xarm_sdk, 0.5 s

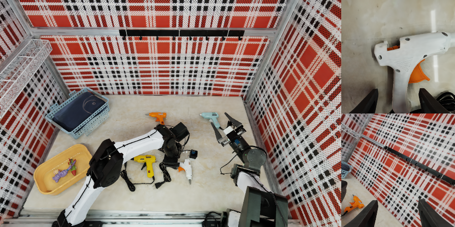R 333 -269 307, 77 55 32, 35 -78 52, 58. L 289 -103 32, -5 -24 -97, -99 16 1, 57. Camera -116 -71 894, 64 -1 -77, 0 -100 1
right.set_servo_cartesian([333.1, -269.3, 307.1, 58.5, -52.5, 151.6])
right.set_gripper_position(559)
left.set_servo_cartesian([288.8, -103.4, 32.1, 179.6, -14.4, -99.2])
left.set_gripper_position(556)

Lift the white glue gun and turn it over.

right.set_servo_cartesian([333.2, -269.5, 307.2, 58.4, -52.4, 151.6])
right.set_gripper_position(562)
left.set_servo_cartesian([289.0, -98.4, 17.9, 179.6, -12.9, -98.7])
left.set_gripper_position(563)
